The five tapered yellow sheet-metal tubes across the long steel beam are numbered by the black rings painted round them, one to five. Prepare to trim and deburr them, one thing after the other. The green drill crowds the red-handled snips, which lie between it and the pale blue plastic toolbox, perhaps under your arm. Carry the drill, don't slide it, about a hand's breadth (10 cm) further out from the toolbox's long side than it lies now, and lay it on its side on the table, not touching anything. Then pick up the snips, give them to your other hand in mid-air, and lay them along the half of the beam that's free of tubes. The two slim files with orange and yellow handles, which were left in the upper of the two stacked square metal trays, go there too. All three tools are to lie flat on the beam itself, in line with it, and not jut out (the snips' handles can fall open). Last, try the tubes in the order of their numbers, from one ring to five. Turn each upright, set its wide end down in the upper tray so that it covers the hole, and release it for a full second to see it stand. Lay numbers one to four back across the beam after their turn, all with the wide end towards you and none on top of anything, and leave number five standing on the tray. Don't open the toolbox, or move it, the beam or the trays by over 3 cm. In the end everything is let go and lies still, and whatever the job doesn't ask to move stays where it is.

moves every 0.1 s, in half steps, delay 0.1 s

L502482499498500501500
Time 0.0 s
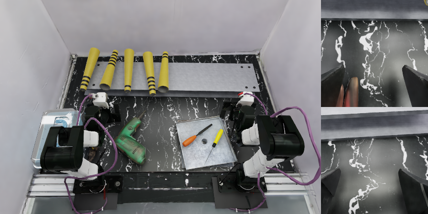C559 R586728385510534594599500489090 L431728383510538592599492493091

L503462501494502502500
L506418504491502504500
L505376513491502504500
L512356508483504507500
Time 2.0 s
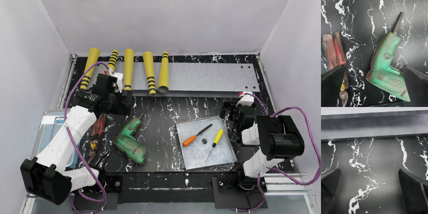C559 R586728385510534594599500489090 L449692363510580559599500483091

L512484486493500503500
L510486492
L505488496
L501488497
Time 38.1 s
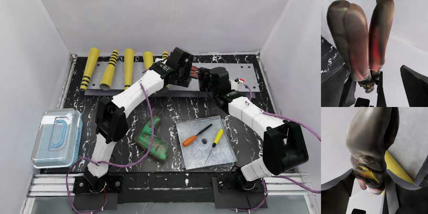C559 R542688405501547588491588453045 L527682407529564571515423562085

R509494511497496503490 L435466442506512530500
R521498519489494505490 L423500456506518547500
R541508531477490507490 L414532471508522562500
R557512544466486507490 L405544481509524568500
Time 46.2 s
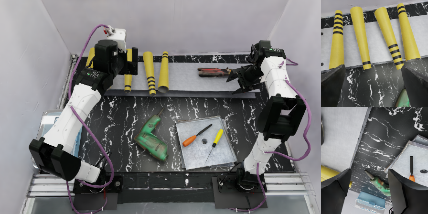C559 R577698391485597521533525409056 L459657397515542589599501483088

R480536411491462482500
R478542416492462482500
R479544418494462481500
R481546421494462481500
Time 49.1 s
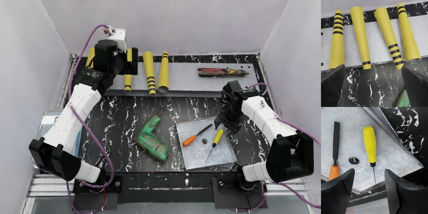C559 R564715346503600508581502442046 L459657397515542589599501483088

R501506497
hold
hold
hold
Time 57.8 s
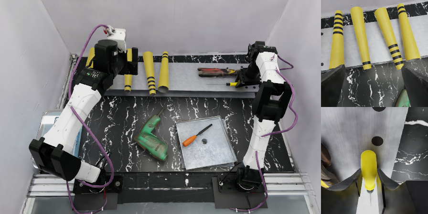C559 R594718411507599509498509400028 L459657397515542589599501483088

hold
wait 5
R499478498502500499500
R496460495
R492428492506498498500
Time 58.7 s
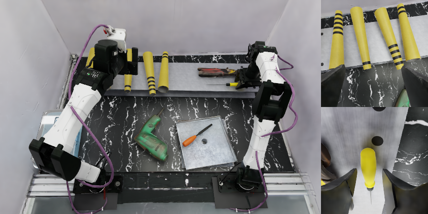C559 R594718411506599509498509400038 L459657397515542589599501483088

R489400489510498498500
R470408469507494497500
R450422447504488498500
R430436431503482497500
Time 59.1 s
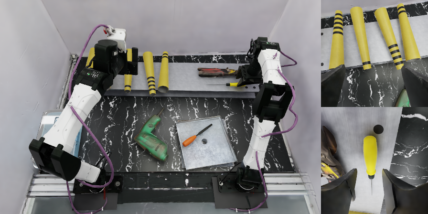C559 R592709409507599512499512401038 L459657397515542589599501483088

R443456446501484497500
R446472449501484497500
R449482450501484497500
R439490436497482497500
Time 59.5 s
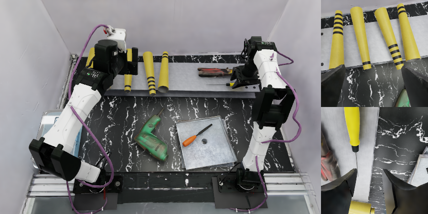C559 R582706400506599509506509401038 L459657397515542589599501483088

R449478454503484497500
R446472459507482497505
R449480454505482496505
R442490439502480495500
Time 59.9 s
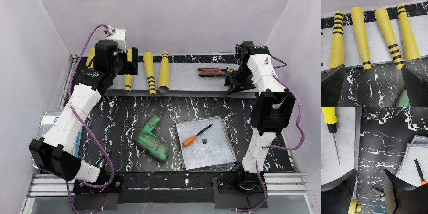C559 R574704391505600508514507401043 L459657397515542589599501483088

R452490453503482497500
R454492452505482496500
R456494451505484496500
R449502439502482495500
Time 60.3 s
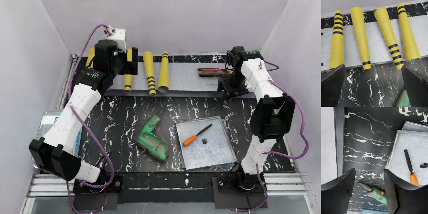C559 R566704384505600507523506403043 L459657397515542589599501483088

R459498452503484497500
R459502452505484496500
R460506451505486496500
R453514439502484495500
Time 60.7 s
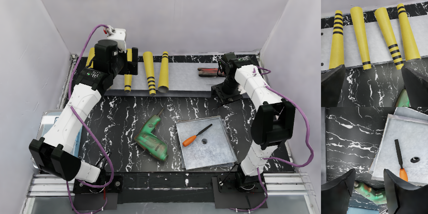C559 R558706374504600505532504405043 L459657397515542589599501483088

R461508453505488496500
R462508455505488496500
R465510452505488496500
R456516440502484495500
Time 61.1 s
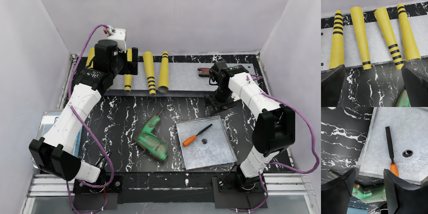C559 R550708366504600504540502408043 L459657397515542589599501483088

R462512451503488497500
R463510453505488496506
R463514453505490496506
R455518438503486497500
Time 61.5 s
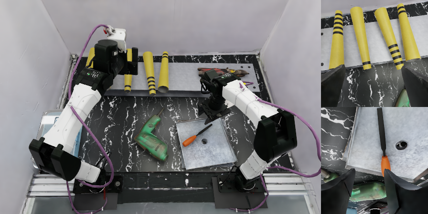C559 R543711357504600504548501412048 L459657397515542589599501483088

R463512453503488497500
R466512455503490497500
R471510462503492497500
R472514458503492497500
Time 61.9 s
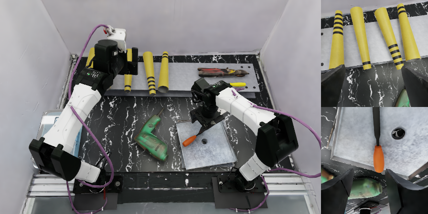C559 R536713350504600503555500416048 L459657397515542589599501483088

R472512459503492497500
R481508469504494498500
R491504482
R494504485
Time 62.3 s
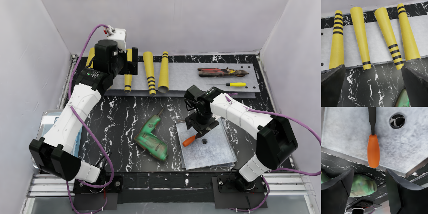C559 R531715344505600503559499419048 L459657397515542589599501483088

R494502485504498498500
R493504483
R491502484503496497500
R494504485
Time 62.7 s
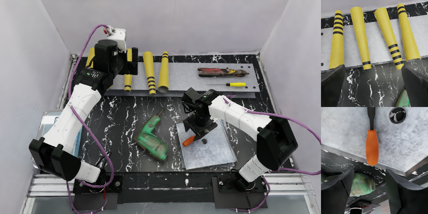C559 R529716341505600503560500420048 L459657397515542589599501483088

R494504485503496497500
R497504488
R501504491
R507504495
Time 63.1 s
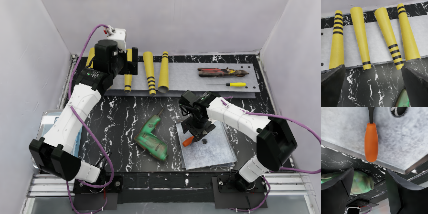C559 R527716340505600503562500421048 L459657397515542589599501483088

R507504497
R507504497
R507502497
R508502499
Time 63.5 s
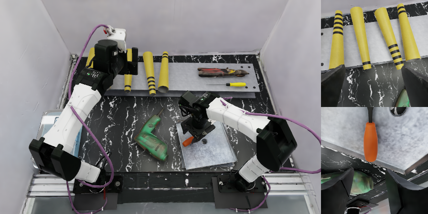C559 R527716339505600503562499421048 L459657397515542589599501483088

R504498500
R503498503
hold
hold
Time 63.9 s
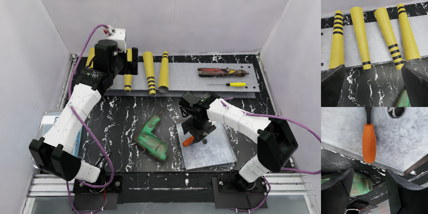C559 R528716339506600504562500421048 L459657397515542589599501483088

hold
hold
R500530500498502501500
R498560501498504501500
R497578503
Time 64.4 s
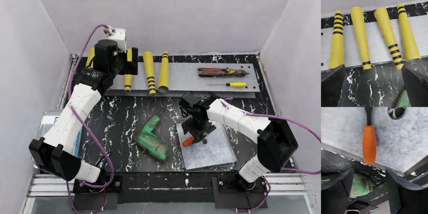C559 R528718339506600504561500421048 L459657397515542589599501483088

R492578508
R486564514
R488552512
R489532511
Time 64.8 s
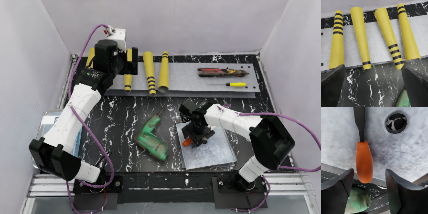C559 R529728338507600504561499420048 L459657397515542589599501483088

R492520508
R495514504
R498514501
R499514498
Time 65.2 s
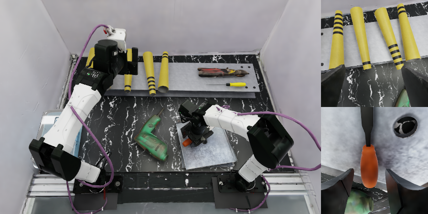C559 R528730340505600506561502420048 L459657397515542589599501483088

R499512498
R499508498
hold
R499498498501502502460
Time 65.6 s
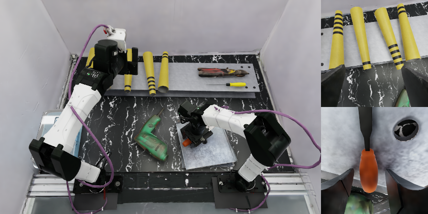C559 R528731339506600504560499420048 L459657397515542589599501483088

R499498498501502502460
R500498500501502502462
R499498498501500502475
R499498498501500502475
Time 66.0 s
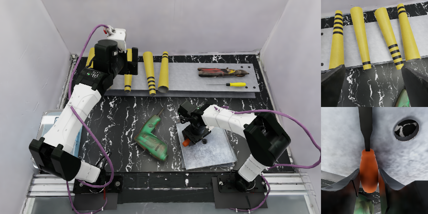C559 R528732339506600504560500420026 L459657397515542589599501483088

R499498498501500502475
hold
hold
R499478503500502500490
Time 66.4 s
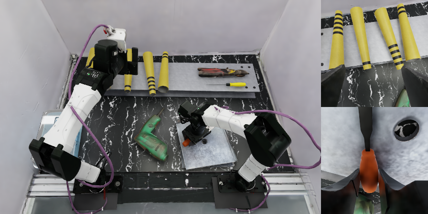C559 R528732339506600505560500420026 L459657397515542589599501483088

R500458506
R499412513501506502490
R497368525503510503490
R496342549509516505490
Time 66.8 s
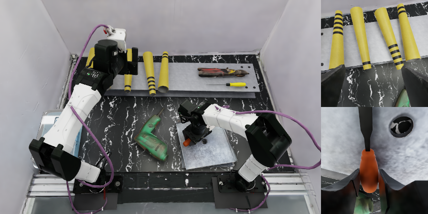C559 R527725340506600504559500419026 L459657397515542589599501483088

R509342563508522503490
R523390571504524500490
R529432575501524497490
R528468577500524494490
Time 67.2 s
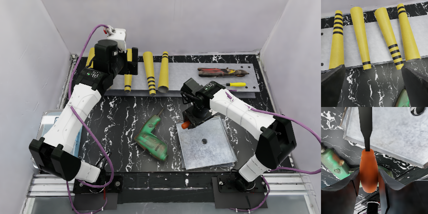C559 R526705351500599512550510414026 L459657397515542589599501483088

R521488561498518494490
R514490570503516497490
R516488580508518499490
R513486600511522500490
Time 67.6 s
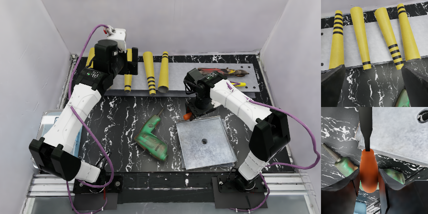C559 R528704360502599510541508409026 L459657397515542589599501483088

R512490586511518500490
R511492590511518500490
R512490592513518499490
R514488611515522500490
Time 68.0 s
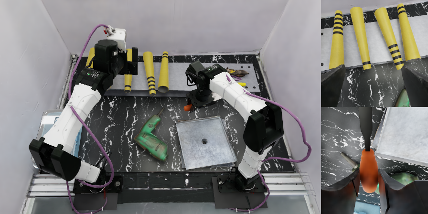C559 R529704370502599512533510406026 L459657397515542589599501483088

R514490592513518499490
R514492592513520499490
R514490596513520499490
R514488611515524500490
